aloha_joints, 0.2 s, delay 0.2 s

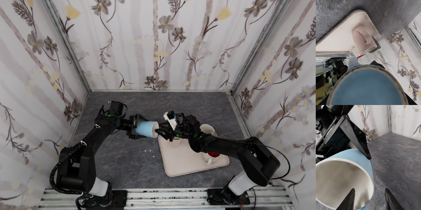R joints 38 92 44 32 -30 8, 299 41 182, 34 91 -24, 87 -40 -28, 45. L joints -8 86 61 -37 59 -91, 293 114 189, 9 -88 -48, 88 -16 45, 79. Camera -130 70 900, 63 -3 -77, -2 -100 2
[-0.147, 1.493, 1.058, -0.653, 1.030, -1.582, 0.84, 0.672, 1.602, 0.770, 0.562, -0.522, 0.143, 0.48]

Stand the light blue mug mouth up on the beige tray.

[-0.147, 1.493, 1.058, -0.653, 1.030, -1.582, 0.40, 0.688, 1.675, 0.843, 0.605, -0.511, 0.159, 0.49]
